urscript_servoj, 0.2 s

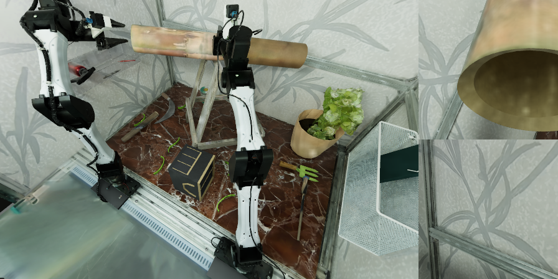R joints 36 128 149 -8 -5 1, 503 73 526, 74 64 21, 66 -75 0, 20. L joints 42 93 131 -74 67 89, 328 382 510, 83 -52 -22, -46 -39 -80, 46. Camera -117 -236 782, 54 32 -78, 51 -86 0
servoj([0.6289, 2.2423, 2.5936, -0.1315, -0.0910, 0.0102]) # right
rq_move(200) # right
servoj([0.7355, 1.6293, 2.2908, -1.2857, 1.1780, 1.5481]) # left
rq_move(131) # left

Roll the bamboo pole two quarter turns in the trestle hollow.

servoj([0.6319, 2.2653, 2.6452, -0.1771, -0.0735, 0.0079]) # right
servoj([0.6747, 1.6770, 2.3555, -1.1556, 1.1595, 1.4328]) # left
rq_move(130) # left
